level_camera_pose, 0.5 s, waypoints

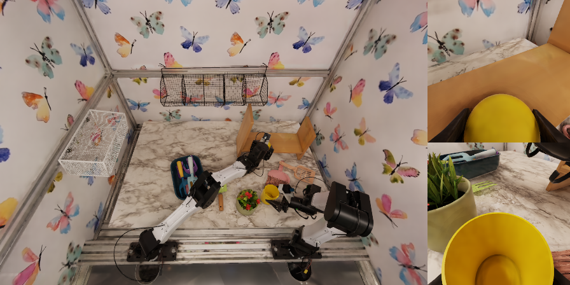R 283 846 338, -84 30 46, 48 0 88, 71. L 290 802 608, 50 30 81, 85 1 -53, 72. Camera 902, 0 79 62, 100 0 0
R571712335416530546548500588071 L572700402550530581585501447072

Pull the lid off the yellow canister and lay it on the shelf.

R571711334416530546548500588088 L572699402550530581585501447086
